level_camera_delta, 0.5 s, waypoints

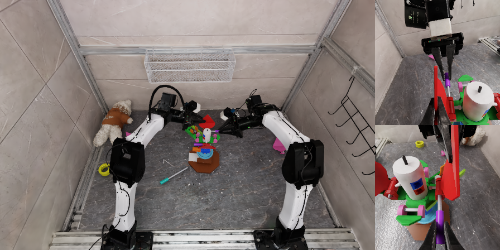R 160 693 545, -85 52 5, 6 0 100, 10. L 69 648 567, 97 23 -2, -6 17 -98, 2. Camera 897, 0 77 64, 100 0 0

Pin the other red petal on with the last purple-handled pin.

R484500500500500500490 L500500500500500500498
